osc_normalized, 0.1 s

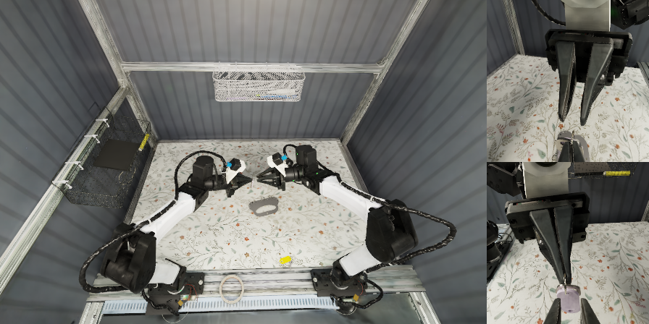R 306 -13 250, 0 98 -20, 100 -1 -2, 15. L 301 32 246, 21 -95 -22, -98 -21 -1, 3. Camera -119 67 876, 63 -2 -78, -3 -100 1

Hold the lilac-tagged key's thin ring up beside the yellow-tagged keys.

[-0.001, -0.001, 0.003, 0.000, 0.000, 0.000, 0.68, 0.000, 0.000, 0.000, 0.000, 0.000, 0.000, 1.00]
